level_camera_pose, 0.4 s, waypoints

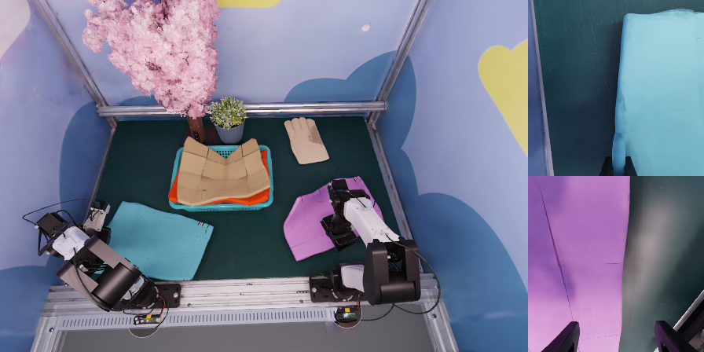R 246 933 344, 3 99 -9, 38 -10 -92, 64. L -524 927 365, -7 86 51, 98 16 -14, 9. Camera 984, 1 84 54, 100 -1 0
R562733336503599491538490408064 L369732341493586551598516486009

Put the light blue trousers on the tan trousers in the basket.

R558719336503600491538491408065 L369732341493586551598517485000
